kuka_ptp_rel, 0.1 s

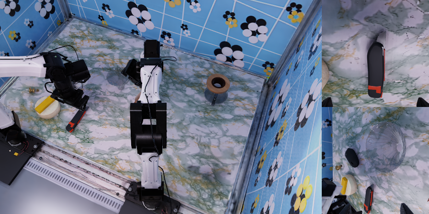R joints 24 103 86 -42 -35 30, 366 -38 189, 15 70 -70, 13 -72 -69, 49. L joints -40 88 64 -66 0 -39, 199 141 100, -2 2 -100, 0 -100 -2, 92. Camera -190 -422 1011, 49 21 -85, 40 -92 0

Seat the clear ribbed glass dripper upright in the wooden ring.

R: PTP_REL {A1 -0.10, A2 4.05, A3 5.86, A4 -4.11, A5 1.04, A6 -1.30}
R: GRIP(48.7)
L: PTP_REL {A1 -0.04, A2 0.21, A3 0.21, A4 0.01, A5 0.00, A6 -0.04}
L: GRIP(92.4)
